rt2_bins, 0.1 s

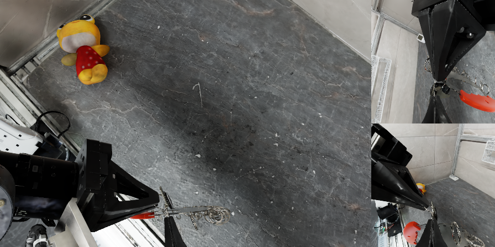R 113 -11 372, 49 85 -18, 87 -50 0, 1. L 117 36 380, 53 -66 -53, -71 -1 -70, 2. Camera 145 -2 750, 19 18 -97, 70 -71 0

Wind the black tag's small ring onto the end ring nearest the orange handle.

0 128 128 128 128 128 128 255 128 128 128 128 128 128 255
